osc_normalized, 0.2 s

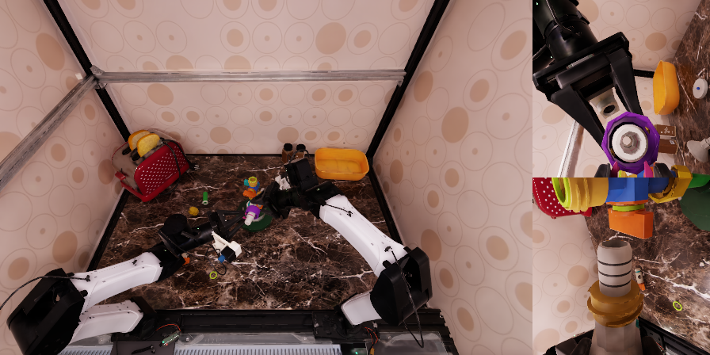R 292 -36 243, 22 78 -59, -27 -53 -80, 31. L 246 16 240, 43 -90 1, -12 -7 -99, 26. Camera -131 -52 878, 64 -1 -77, -1 -100 1

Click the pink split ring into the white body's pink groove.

[0.000, 0.000, 0.000, 0.000, 0.000, 0.000, 0.54, 0.006, -0.005, 0.003, 0.000, 0.000, 0.000, 0.49]
